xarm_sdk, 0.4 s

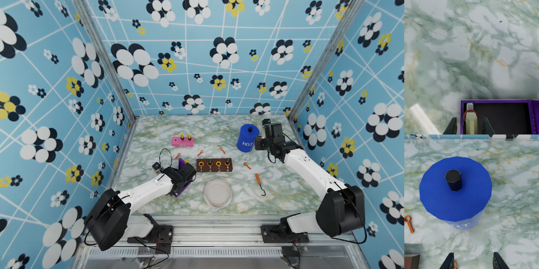R 397 -235 188, 71 1 -70, 1 -100 0, 36. L 225 254 84, 45 45 -77, 73 -68 3, 24. Camera -116 65 884, 62 0 -78, 0 -100 -1
right.set_servo_cartesian([397.0, -234.9, 188.4, -179.8, -45.3, 0.2])
right.set_gripper_position(333)
left.set_servo_cartesian([225.2, 253.9, 84.3, 178.1, -39.6, 48.3])
left.set_gripper_position(219)

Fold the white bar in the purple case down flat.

right.set_servo_cartesian([397.0, -235.0, 188.5, -179.8, -45.3, 0.2])
right.set_gripper_position(341)
left.set_servo_cartesian([204.5, 244.9, 108.0, 181.8, -38.4, 45.2])
left.set_gripper_position(227)
